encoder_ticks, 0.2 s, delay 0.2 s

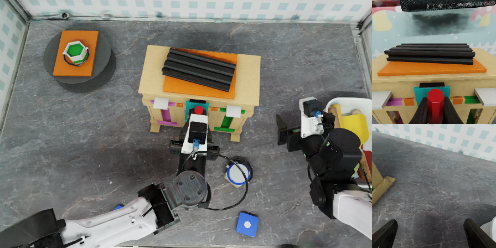R joints 1 88 22 42 -7 -13, 383 -279 79, 90 13 -42, 21 -96 16, 88. L joints -62 105 47 56 -56 1, 330 -15 191, 100 -9 -3, -9 -99 -4, 17. Camera 122 1 729, 33 2 -94, 3 -100 -1
2062,3054,2295,2524,1966,1901,88,1340,3240,2588,2684,1407,2060,17

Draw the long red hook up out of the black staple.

2062,3054,2295,2524,1966,1901,88,1339,3133,2661,2524,1406,2063,0
